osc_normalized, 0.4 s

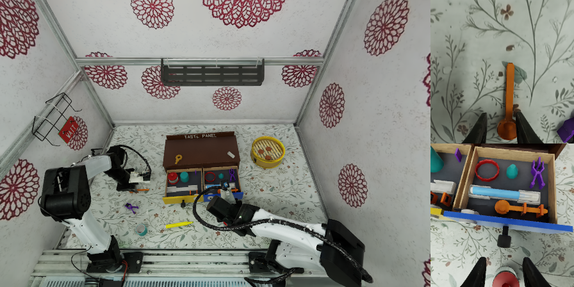R 195 -120 102, 63 13 -76, 20 -98 0, 39. L 315 309 26, 6 -19 -98, -100 -8 -4, 32. Camera -139 -87 894, 64 1 -77, 0 -100 -1

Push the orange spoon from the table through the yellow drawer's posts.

[0.000, 0.000, 0.000, 0.000, 0.000, 0.000, 0.15, -0.004, -0.002, -0.004, -0.001, -0.005, -0.003, 0.30]
